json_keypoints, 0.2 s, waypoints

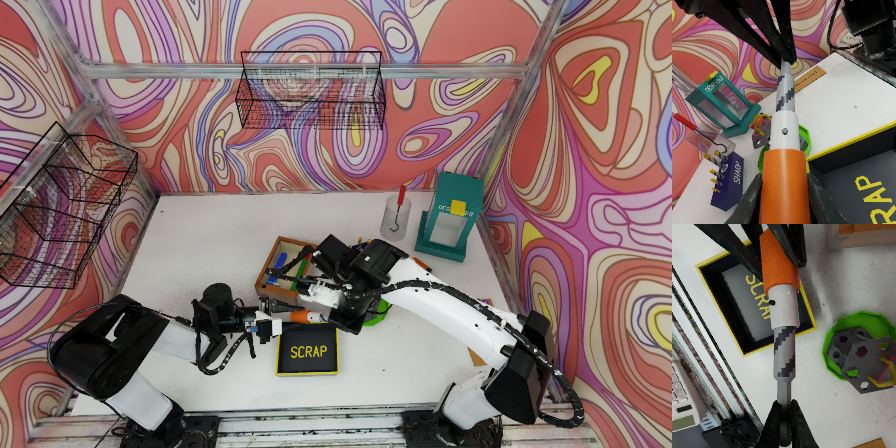R 180 -75 187, 6 18 -98, 92 -38 -1, 9. L 215 27 132, 9 -99 -10, -81 -1 -59, 27. Camera -124 -49 874, 64 -2 -77, -3 -100 0
{"right": {"points": [172.4, -96.0, 304.6, 166.7, -69.3, 186.9, 193.6, -80.5, 186.6]}, "left": {"points": [204.3, 146.4, 143.1, 195.4, 27.1, 117.7, 233.8, 27.7, 145.6]}}

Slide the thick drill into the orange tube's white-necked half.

{"right": {"points": [176.9, -80.2, 299.2, 175.1, -48.3, 183.1, 193.7, -55.7, 182.5]}, "left": {"points": [203.1, 142.5, 153.8, 201.9, 22.8, 140.5, 217.5, 22.9, 153.0]}}
